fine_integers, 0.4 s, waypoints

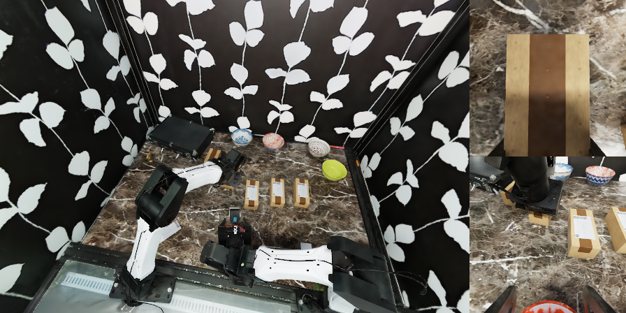R 209 19 111, 90 7 -43, 9 -100 2, 60. L 442 56 27, 46 -8 -88, -20 -98 -1, 57. Camera -61 19 797, 64 2 -77, 7 -100 3
20884,1890,11111,-26298,-1298,-16558,5994,44211,5577,2746,30007,-3047,7494,5663

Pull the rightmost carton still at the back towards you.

20884,1890,11111,-26302,-1302,-16558,6030,37851,5529,3742,30138,-2055,7749,4633
